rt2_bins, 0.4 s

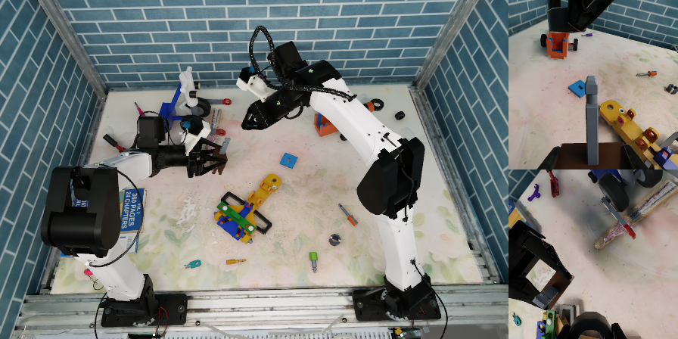R 416 42 201, 11 66 -74, 72 -57 -41, 30. L 365 122 134, 18 -94 -28, -95 -24 18, 48. Camera -100 31 833, 51 0 -86, -2 -100 -1

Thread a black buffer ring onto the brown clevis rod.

0 126 145 127 132 128 130 214 128 128 128 128 128 128 161
